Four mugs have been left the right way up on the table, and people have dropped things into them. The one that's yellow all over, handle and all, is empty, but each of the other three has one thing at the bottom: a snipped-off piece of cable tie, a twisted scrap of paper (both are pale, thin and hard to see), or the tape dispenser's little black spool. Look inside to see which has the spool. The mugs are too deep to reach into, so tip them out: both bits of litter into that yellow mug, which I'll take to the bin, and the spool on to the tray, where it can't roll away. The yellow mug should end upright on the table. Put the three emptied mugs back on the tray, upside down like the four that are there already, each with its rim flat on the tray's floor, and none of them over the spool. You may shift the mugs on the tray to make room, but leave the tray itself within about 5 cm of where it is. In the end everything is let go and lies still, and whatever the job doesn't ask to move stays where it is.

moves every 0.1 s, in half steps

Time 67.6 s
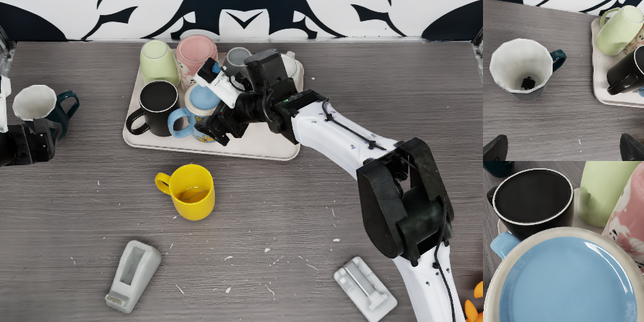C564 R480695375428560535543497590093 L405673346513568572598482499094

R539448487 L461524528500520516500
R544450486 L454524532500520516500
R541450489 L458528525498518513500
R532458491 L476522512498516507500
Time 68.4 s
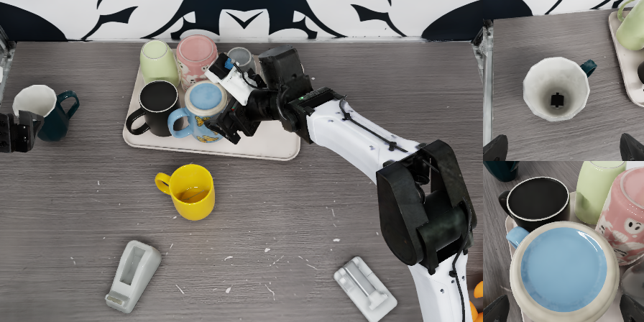C564 R486689373428560536543497590093 L394677354512569572599497486094

R529466488 L497526500496516501500
R529468488 L496524501496514501500
R529470485 L496522501494514500500
R528472486 L497524500494514500500
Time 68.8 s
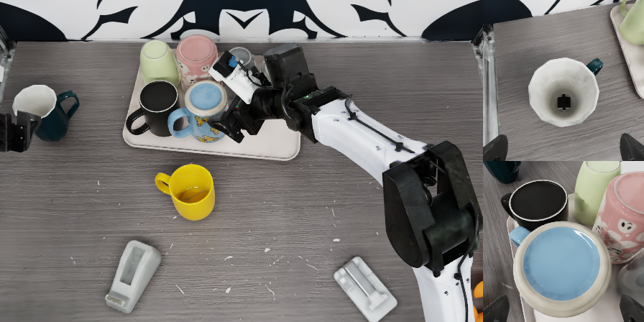C564 R487687373428559537543497590093 L392678356513569571598501481094

R525474486 L502522496495510497500
R522478489 L508522491493508495500
R521480487 L509518489493506492500
R519482489 L509518489493506492500
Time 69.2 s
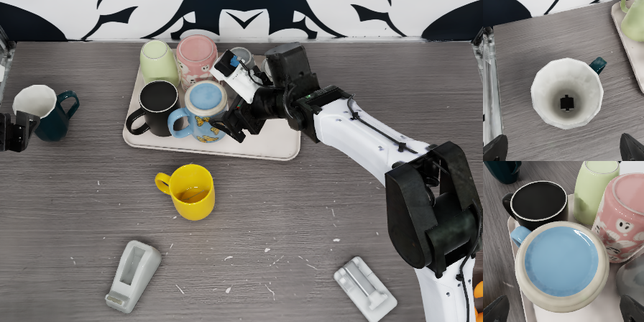C564 R488687372428559537543497590093 L391678357513569571598503479094

R519482489 L509518489493504492500
R518482493 L509518489493504492500
R512488495 L509516489493502492500
R506500495 L506512492495502494500
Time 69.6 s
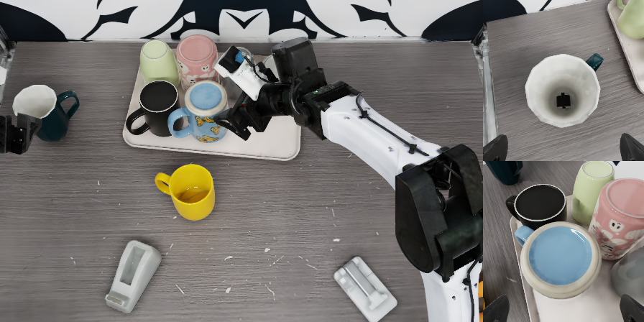C564 R490683372429560537543496590093 L392680356516570569597500477094

R500508494 L503506495
R499508496 L502504496
R499506498
R498502501
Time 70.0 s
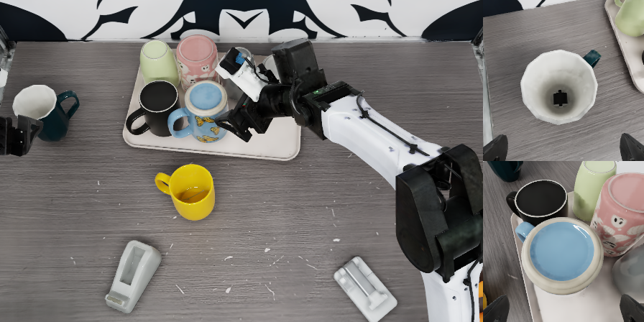C564 R491684371429561536543497590093 L392681355517571568597499477094

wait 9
L505502509503484500500
L510506515504468502500
L514518528504456502500
L514512544508452503500
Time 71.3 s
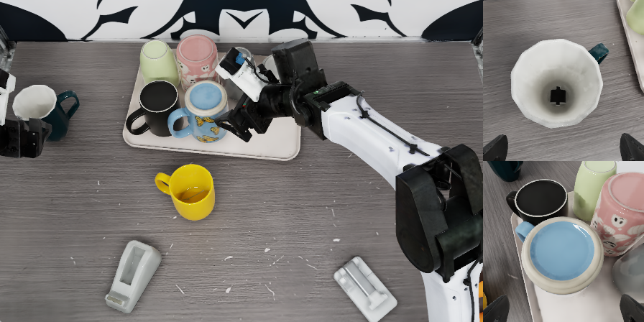C564 R491684371429561536543497590093 L395686356510573568599497488094

L500506558512462505500
L485514563512472505500
L482528558508480503500
L485536553505486503500
